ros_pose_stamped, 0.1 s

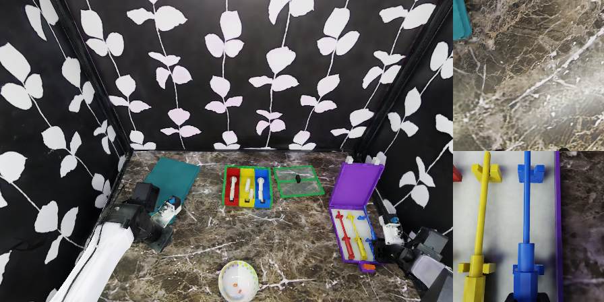R 262 -444 48, 63 -2 -78, -4 -100 0, 14. L 228 263 153, 21 -13 -97, -49 -87 1, 36. Camera -60 57 836, 70 2 -72, 2 -100 -1
right_pose: {position: {x: 0.2617, y: -0.4441, z: 0.0476}, orientation: {x: 0.942, y: -0.020, z: 0.335, w: 0.006}}
right_gripper: {position: 0.0139}
left_pose: {position: {x: 0.2275, y: 0.2627, z: 0.1532}, orientation: {x: 0.960, y: -0.250, z: 0.118, w: 0.035}}
left_gripper: {position: 0.0356}

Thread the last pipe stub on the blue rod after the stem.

right_pose: {position: {x: 0.2622, y: -0.4453, z: 0.0321}, orientation: {x: 0.941, y: -0.023, z: 0.337, w: 0.009}}
right_gripper: {position: 0.0000}
left_pose: {position: {x: 0.2278, y: 0.2627, z: 0.1533}, orientation: {x: 0.960, y: -0.250, z: 0.119, w: 0.036}}
left_gripper: {position: 0.0360}
